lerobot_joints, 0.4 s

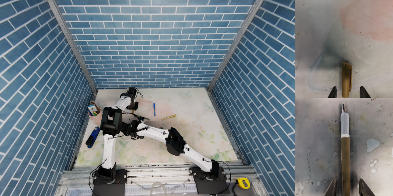R joints 65 153 140 -75 25 83, 282 128 22, 38 -16 -91, -34 -94 2, 28. L joints -13 131 104 -45 -1 -4, 499 187 43, 30 -5 -95, -17 -99 0, 30. Camera -107 86 906, 64 -2 -77, -3 -100 0
{"right_j1.pos": 65.4, "right_j2.pos": 153.1, "right_j3.pos": 139.7, "right_j4.pos": -75.2, "right_j5.pos": 24.9, "right_j6.pos": 83.4, "right_grip.pos": 31, "left_j1.pos": -13.3, "left_j2.pos": 130.8, "left_j3.pos": 104.2, "left_j4.pos": -45.3, "left_j5.pos": -1.3, "left_j6.pos": -4.3, "left_grip.pos": 33}

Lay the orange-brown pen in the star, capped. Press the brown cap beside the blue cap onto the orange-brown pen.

{"right_j1.pos": 63.6, "right_j2.pos": 150.5, "right_j3.pos": 133.2, "right_j4.pos": -68.4, "right_j5.pos": 24.5, "right_j6.pos": 80.2, "right_grip.pos": 31, "left_j1.pos": -13.1, "left_j2.pos": 136.0, "left_j3.pos": 106.9, "left_j4.pos": -43.1, "left_j5.pos": -1.4, "left_j6.pos": -3.2, "left_grip.pos": 34}
